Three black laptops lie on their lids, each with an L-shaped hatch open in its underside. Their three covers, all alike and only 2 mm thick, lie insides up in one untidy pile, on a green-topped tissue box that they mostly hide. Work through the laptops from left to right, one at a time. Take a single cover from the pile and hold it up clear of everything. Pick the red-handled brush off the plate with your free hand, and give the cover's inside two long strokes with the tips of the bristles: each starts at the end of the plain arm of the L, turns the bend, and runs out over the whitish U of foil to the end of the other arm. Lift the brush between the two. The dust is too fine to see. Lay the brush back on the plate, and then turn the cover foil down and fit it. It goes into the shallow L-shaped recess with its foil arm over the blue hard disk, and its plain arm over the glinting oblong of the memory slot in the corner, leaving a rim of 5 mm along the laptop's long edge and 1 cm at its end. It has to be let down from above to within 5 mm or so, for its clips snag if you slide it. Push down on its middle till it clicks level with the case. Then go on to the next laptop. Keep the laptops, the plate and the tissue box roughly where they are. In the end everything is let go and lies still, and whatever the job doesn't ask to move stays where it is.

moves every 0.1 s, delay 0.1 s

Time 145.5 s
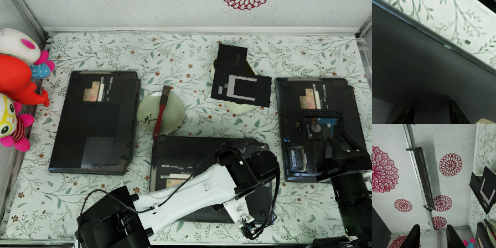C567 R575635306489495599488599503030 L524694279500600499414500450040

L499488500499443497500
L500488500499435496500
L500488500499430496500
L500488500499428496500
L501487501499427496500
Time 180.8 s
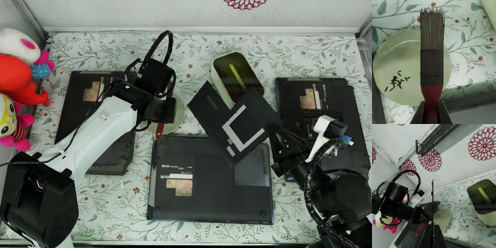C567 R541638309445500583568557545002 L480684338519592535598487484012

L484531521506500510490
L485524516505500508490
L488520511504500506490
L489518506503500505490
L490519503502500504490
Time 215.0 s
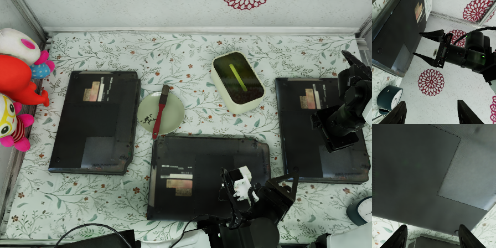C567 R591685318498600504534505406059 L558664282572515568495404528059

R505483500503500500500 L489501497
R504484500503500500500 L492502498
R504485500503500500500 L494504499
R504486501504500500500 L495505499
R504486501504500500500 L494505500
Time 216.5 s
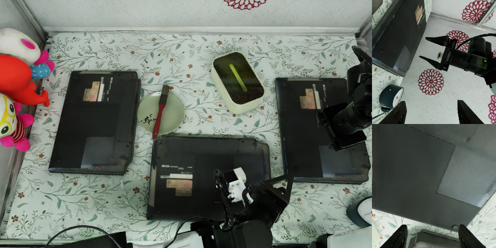C567 R593681318498600507535507406059 L555664281572516568495404528059

hold
hold
hold
hold
hold
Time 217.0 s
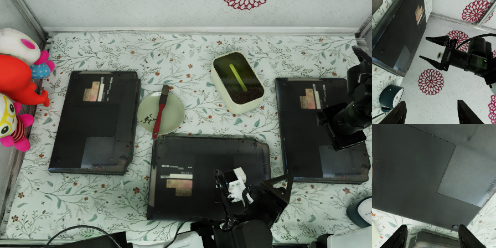C567 R593681318498600507535507406059 L555664281572516568495404528059

hold
hold
hold
hold
hold
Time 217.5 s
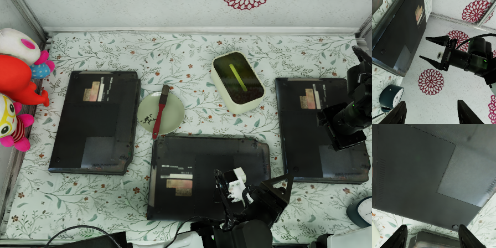C567 R593681318498600507535507406059 L555664281572516568495404528059

done
